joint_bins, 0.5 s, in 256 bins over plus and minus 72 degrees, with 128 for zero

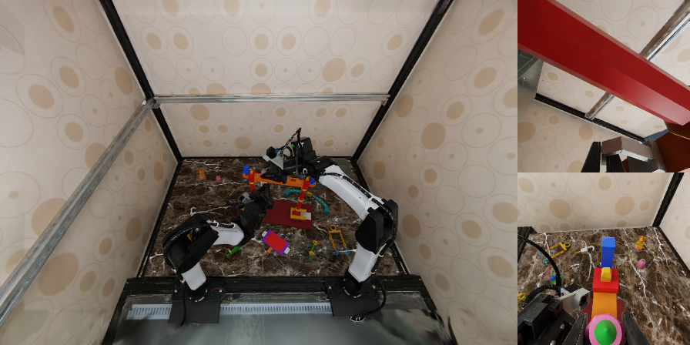R joints 31 105 100 -33 -45 -30, 367 37 309, 13 89 -43, 99 -14 2, 27. L joints -47 96 37 63 -30 -117, 359 24 231, 94 -33 6, 12 49 86, 4. Camera -126 71 897, 65 -2 -76, -2 -100 0

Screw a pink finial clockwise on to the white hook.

143 113 105 146 181 161 59 128 128 128 128 128 128 0
